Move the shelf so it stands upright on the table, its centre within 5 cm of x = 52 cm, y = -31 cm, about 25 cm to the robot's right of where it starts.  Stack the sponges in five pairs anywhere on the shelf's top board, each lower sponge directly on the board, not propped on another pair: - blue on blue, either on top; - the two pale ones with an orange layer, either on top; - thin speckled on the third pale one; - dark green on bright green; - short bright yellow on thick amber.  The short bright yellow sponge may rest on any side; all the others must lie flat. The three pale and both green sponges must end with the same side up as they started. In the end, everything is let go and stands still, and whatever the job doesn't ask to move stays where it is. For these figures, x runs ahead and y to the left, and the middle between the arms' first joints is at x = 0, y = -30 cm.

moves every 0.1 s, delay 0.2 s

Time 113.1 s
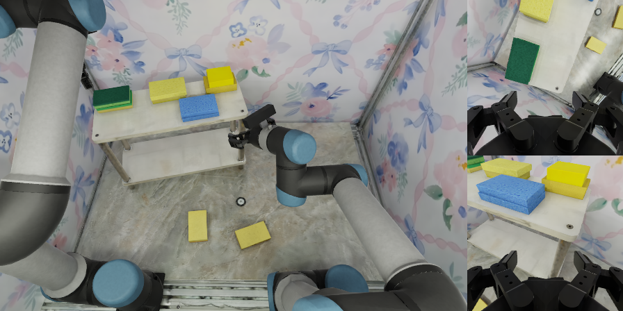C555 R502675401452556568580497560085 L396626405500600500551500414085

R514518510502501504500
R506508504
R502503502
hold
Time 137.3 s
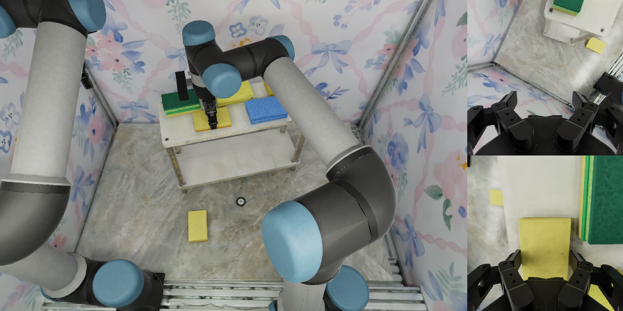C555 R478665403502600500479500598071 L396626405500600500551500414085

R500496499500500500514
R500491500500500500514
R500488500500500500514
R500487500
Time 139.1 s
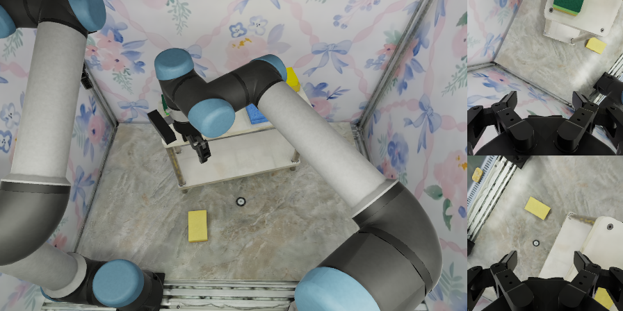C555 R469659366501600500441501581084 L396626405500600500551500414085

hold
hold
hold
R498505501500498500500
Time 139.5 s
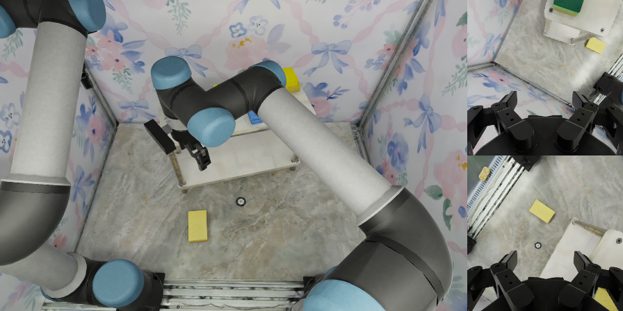C555 R469659361501600500436501577084 L396626405500600500551500414085

R492521504500492500500
R485544507500485500500
R480568508500478500500
R478586505499472500500
R479598500499468500500
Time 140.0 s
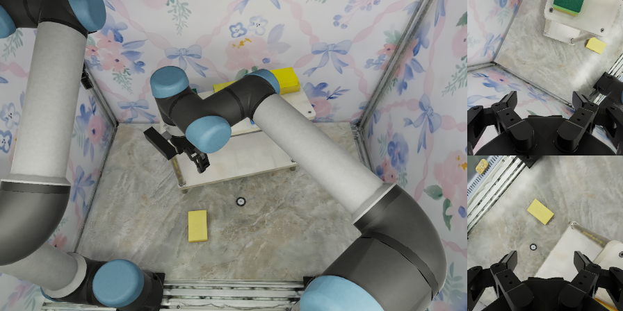C555 R466669363501600501427500569084 L396626405500600500551500414085

R484604493499466500500
R490605485500465500500
R497600478500466500500
R503589474499469500500
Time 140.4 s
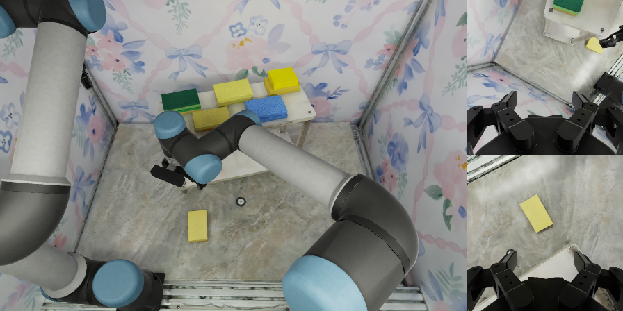C555 R459699363500600500408500540084 L396626405500600500551500414085

R507574474499473500500
R508555478499479500500
R506535484500487500500
R503516492500494500500
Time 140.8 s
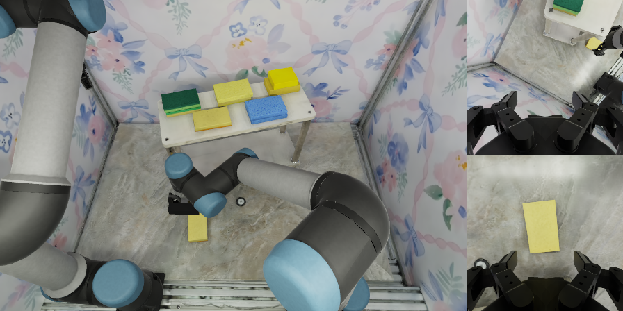C555 R459734354500600500400500498084 L396626405500600500551500414085

R501505497
R501502499
R501502499
hold
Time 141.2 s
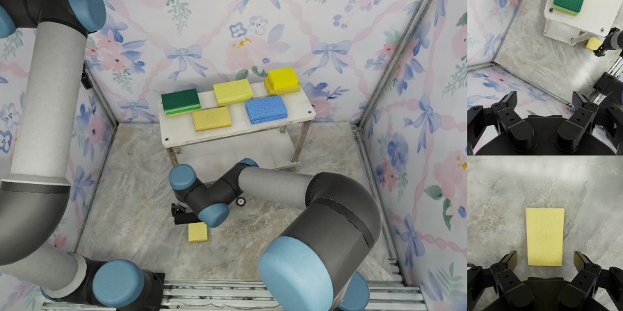C555 R460740351500600500401500489084 L396626405500600500551500414085

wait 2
R500505498
R500510497
R501513496
R501513496
R501513496499500499500
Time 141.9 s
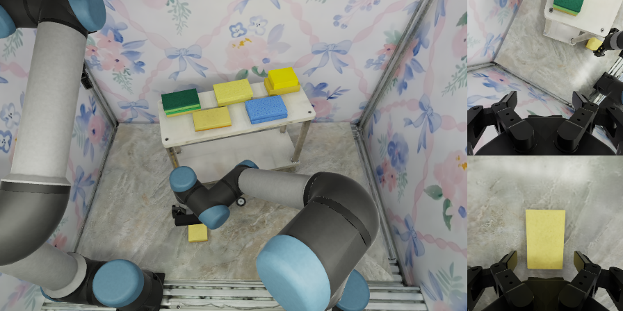C555 R461743350500600500401500489084 L396626405500600500551500414085

R500513496
R500513496
R500512496
R500509497
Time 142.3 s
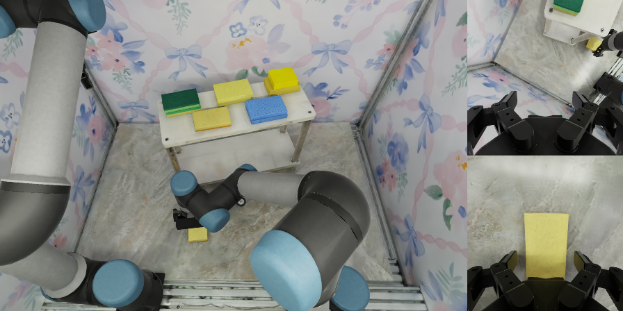C555 R461747349501600499401501489084 L396626405500600500551500414085

R500508497
R500507497
R500507497
R500505498
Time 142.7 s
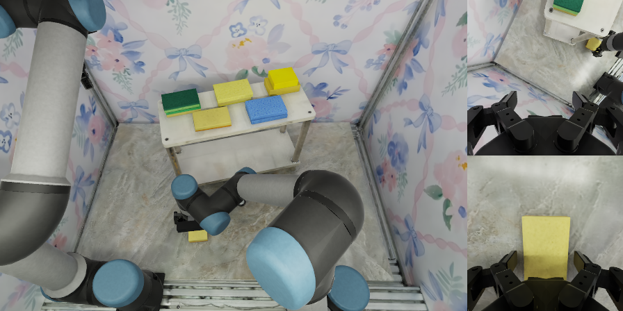C555 R461751348501600499401500489084 L396626405500600500551500414085

R500505498
R500504499500501500460
R500503499500501500460
R500501499500500500460
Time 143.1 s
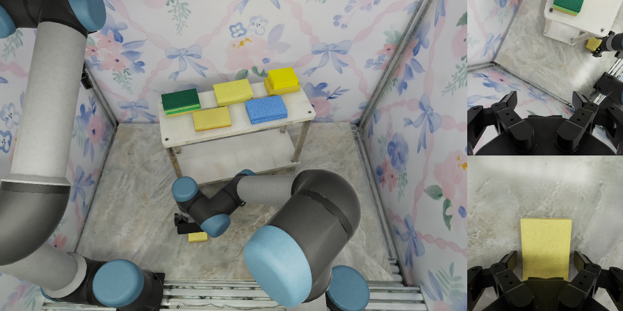C555 R461752347501600499401500489084 L396626405500600500551500414085

R500501499500500500473
R500500500500500500487
R500500500500500500490
R500500500500500500490
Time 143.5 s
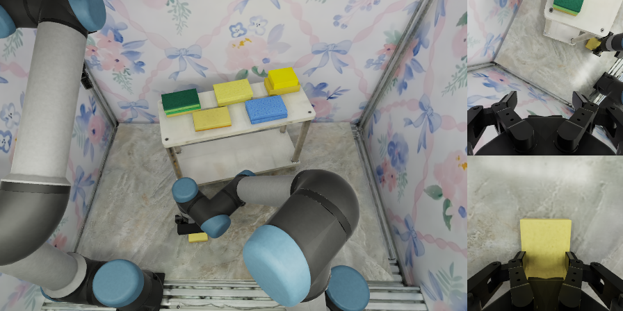C555 R461753347501600499401500489052 L396626405500600500551500414085

R500500500500500500490
R500494500
R500488500
R500483500
R499482501
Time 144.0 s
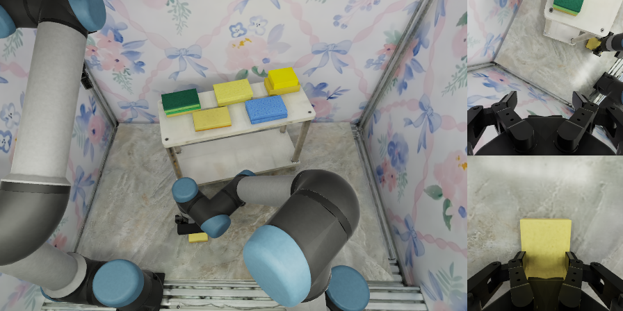C555 R461752347501600499401501489052 L396626405500600500551500414085

R499488501
R499493501
R499497501
R499497501
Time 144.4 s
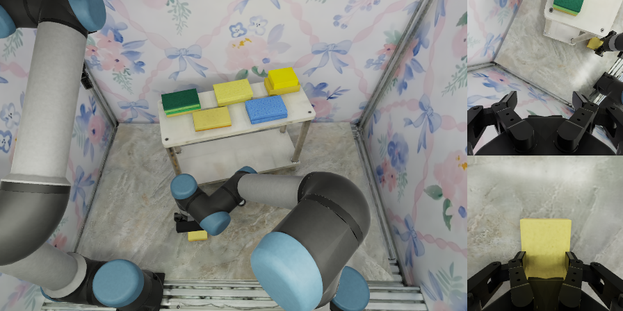C555 R461748347501600499401501489052 L396626405500600500551500414085

R499498501
R499498501
R499498501
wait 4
R498496502500502500490
R495485508500506500490
R490469515500512500490
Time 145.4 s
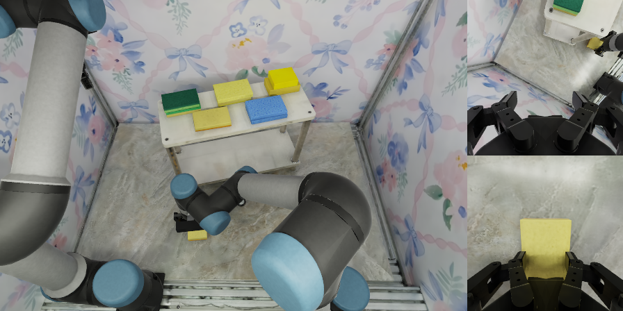C555 R461747347501600499401501489052 L396626405500600500551500414085

R487452522500518500490
R487436525500523500490
R489421526501527500490
R493410524501530500490
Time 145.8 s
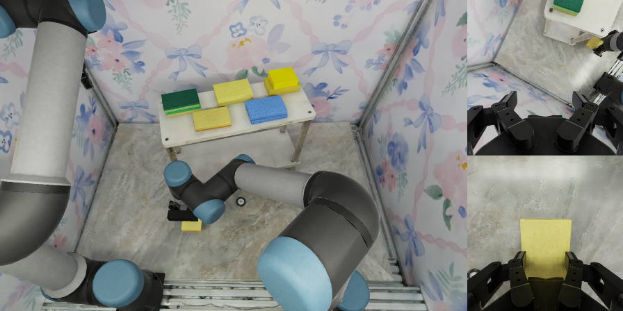C555 R458735353501600499400501506052 L396626405500600500551500414085

R498402520501532500490
R505398514500532500490
R511399506500531500490
R517404499500529500490
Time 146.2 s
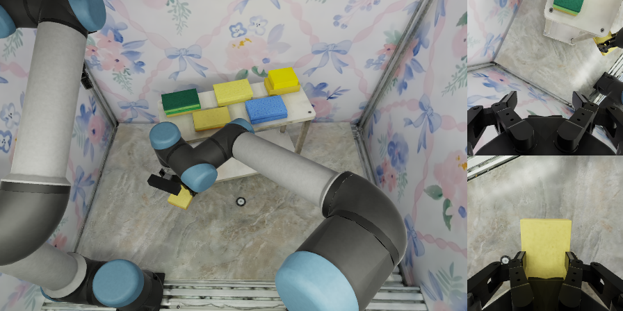C555 R455702361501600500409501542052 L396626405500600500551500414085

R519414494501526500490
R520427492501522500490
R517445492500517500490
R512467494500511500490
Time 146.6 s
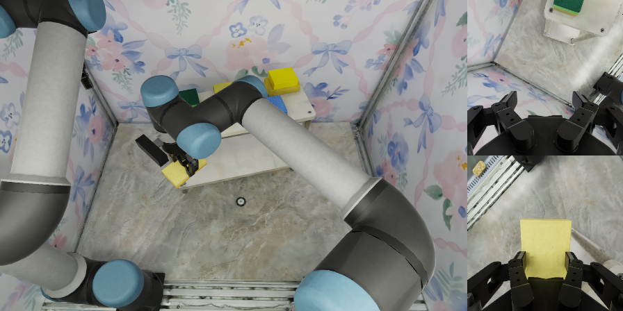C555 R461667360501600500430501571052 L396626405500600500551500414085

R505486497500505500490
R502497500
hold
hold
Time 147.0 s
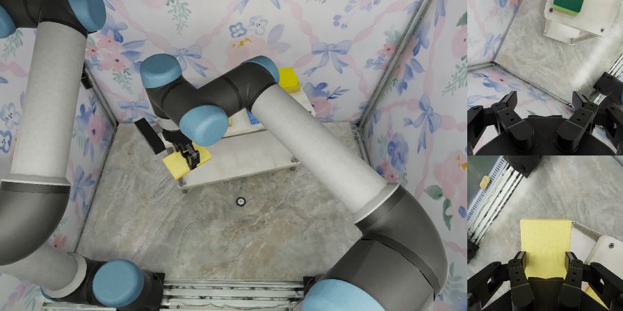C555 R465656358501600500439500579052 L396626405500600500551500414085

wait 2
R503498528500508500490
R517494589500525500490
R537493644500540500490
R532497607500530500490
R528502572500520500490
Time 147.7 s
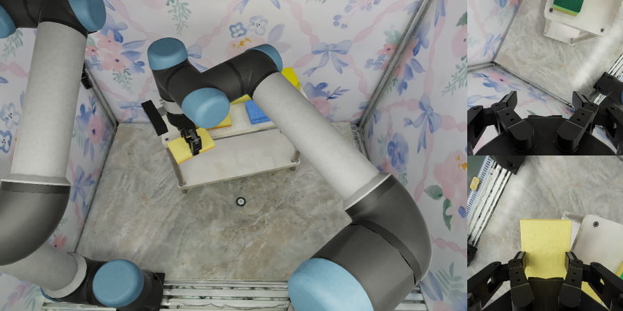C555 R469654377500600500454500589052 L396626405500600500551500414085

R512503526500508500490
R509502521500506500490
R500502500
hold
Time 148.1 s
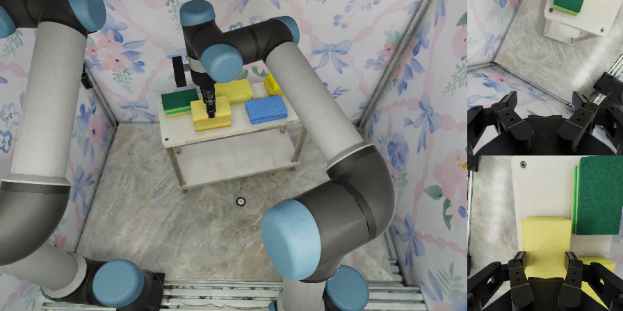C555 R478653402500600501478500598052 L396626405500600500551500414085

R499502501
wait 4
R500506500
R500512500
R500514500
R501512499500500499490
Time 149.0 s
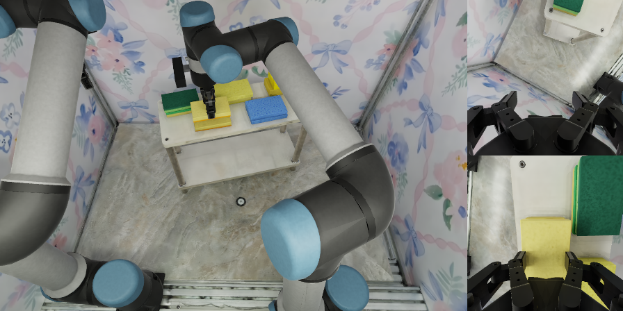C555 R478655402500600500478500598052 L396626405500600500551500414085

R501508499
R501506499
R500502499500500500519
R500501499500500500519
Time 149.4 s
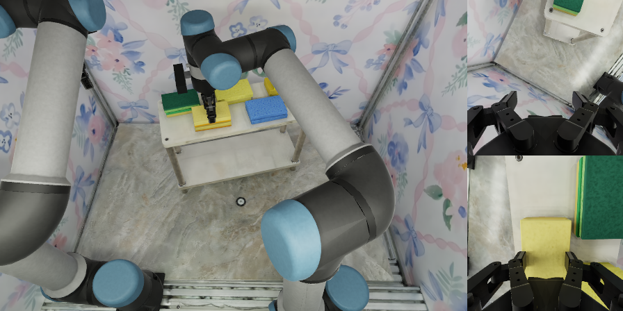C555 R478659403501600500478500598052 L396626405500600500551500414085

R500499499500500500519
R500499499500500500511
hold
hold
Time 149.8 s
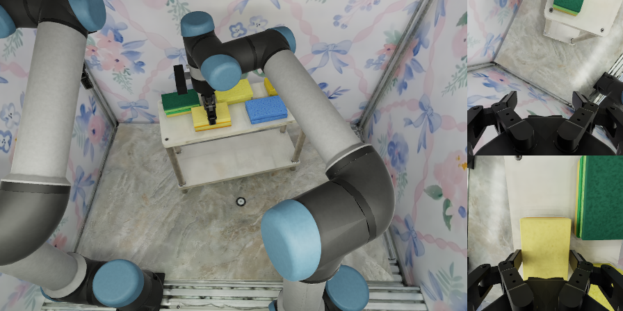C555 R478660403501600500478500598071 L396626405500600500551500414085

R500494500500500500513
R500489500500500500513
R500485500500500500513
R500485500
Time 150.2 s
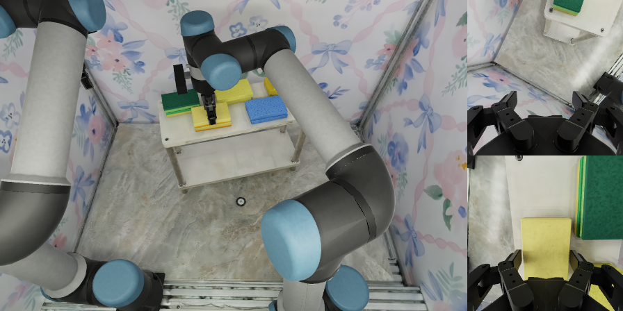C555 R478659402501600500478500598077 L396626405500600500551500414085

R500486500
R500486500
R500486501
R499486501
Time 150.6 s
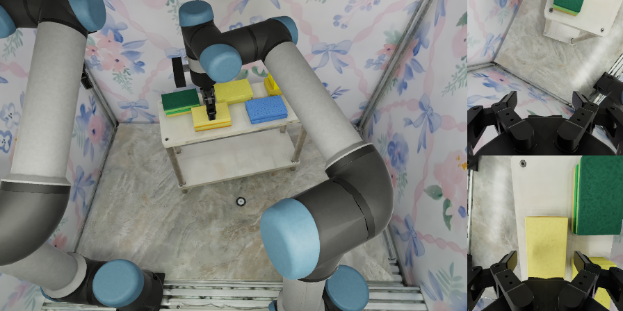C555 R478653402501600500478500598084 L396626405500600500551500414085

R499487501
R500487501
R500486501
R500486501
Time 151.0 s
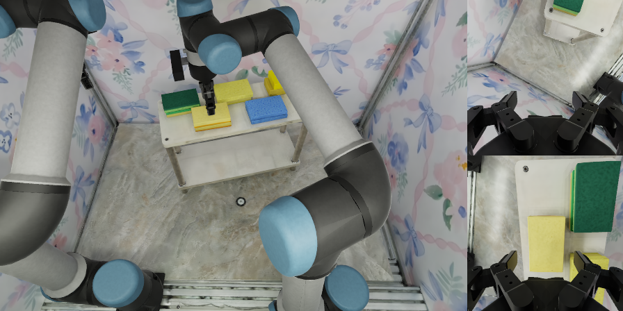C555 R478648402501600500478500598084 L396626405500600500551500414085

R500492501
R500498501
hold
hold
